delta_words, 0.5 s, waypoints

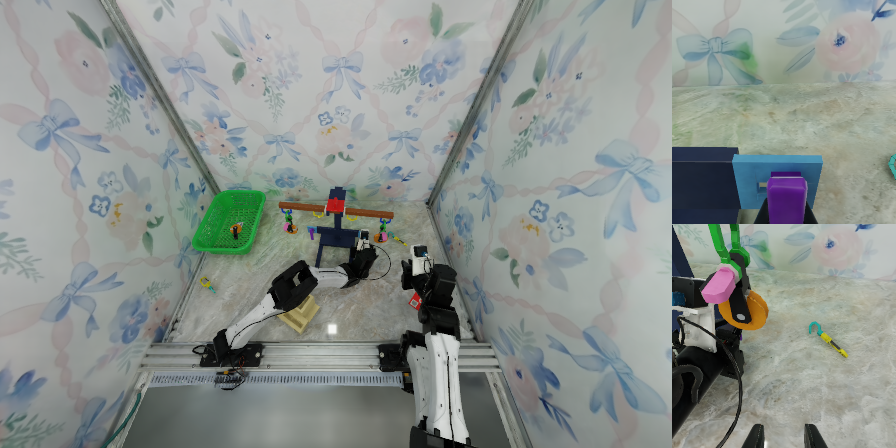R 245 675 369, -15 43 89, 99 0 16, 22. L 124 814 567, 14 16 98, 99 -3 -14, 13. Camera 898, 0 78 63, 100 0 0

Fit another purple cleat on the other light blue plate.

R right 0 tipaway 0 open 1 L left 3 up 3 near 1 ccw 1 tipleft 1 close 13
